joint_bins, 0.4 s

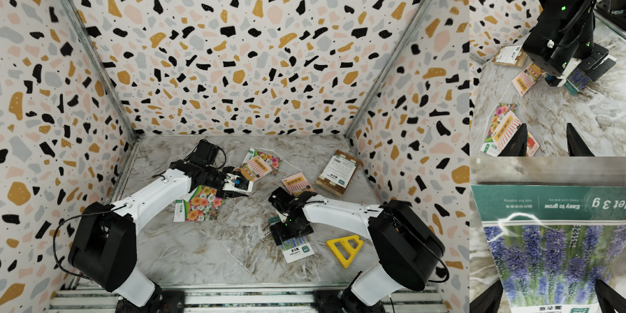R joints 37 98 52 -47 3 20, 209 -154 16, 0 -7 -100, 30 -95 6, 94. L joints -27 95 70 -29 50 75, 301 11 200, 0 -86 -51, -87 25 -42, 39. Camera -55 61 795, 64 -2 -77, -1 -100 1

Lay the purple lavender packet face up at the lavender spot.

121 125 123 135 116 121 255 128 128 128 128 128 128 106
